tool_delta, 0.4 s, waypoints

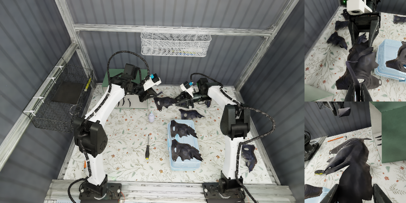R 151 689 549, -96 27 -7, 0 25 97, 46. L 17 606 532, 78 59 21, 24 2 -97, 7. Camera 877, 1 78 62, 100 -1 0

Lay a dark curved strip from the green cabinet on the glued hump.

R500500500500500500489 L514507552486501506497
